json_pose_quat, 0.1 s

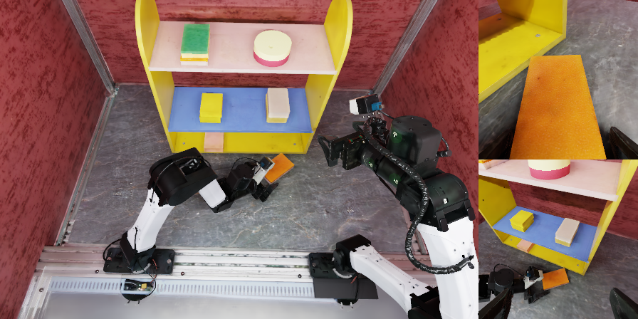R 210 -209 401, 82 38 -42, 42 -91 0, 90. L 303 -87 14, 58 -69 -43, -77 -63 -2, 86. Camera -191 22 923, 53 -1 -85, 2 -100 2
{"right": {"position": [0.210, -0.209, 0.401], "rotation": [0.118, -0.823, -0.180, -0.525], "gripper": 0.090}, "left": {"position": [0.303, -0.087, 0.014], "rotation": [0.220, 0.762, -0.367, 0.486], "gripper": 0.086}}

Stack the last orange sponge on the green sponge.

{"right": {"gripper": 0.091}, "left": {"position": [0.312, -0.094, 0.017], "rotation": [0.225, 0.758, -0.359, 0.495], "gripper": 0.084}}
